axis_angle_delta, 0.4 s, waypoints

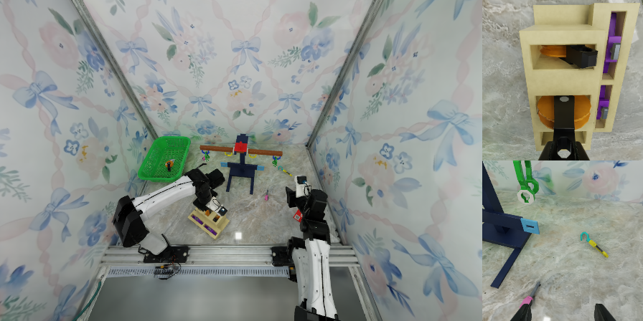R 248 -299 225, 90 15 -42, 17 -99 0, 47. L 192 110 144, -1 2 -100, -82 57 2, 16. Camera -121 -56 898, 63 0 -78, 0 -100 0

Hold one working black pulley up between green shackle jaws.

right rotation: -0.04 -1.00 0.07 0.1; gripper: 4.6
left position: -0.2 0.1 2.7; rotation: -0.82 -0.41 0.40 1.2; gripper: 0.1
